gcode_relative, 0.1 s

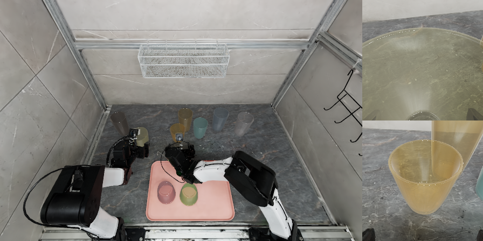R 396 73 67, 91 9 -40, 10 -100 0, 92. L 402 266 94, 89 -20 -41, -22 -98 1, 77. Camera -46 64 800, 64 0 -77, 0 -100 0

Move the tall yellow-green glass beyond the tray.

T1 G91 G1 X-0.2 Y-0.1 Z0.3 A0.0 B0.0 C-0.2 S92.4
T2 G91 G1 X-0.2 Y0.2 Z-4.1 A0.0 B0.3 C0.0 S34.9
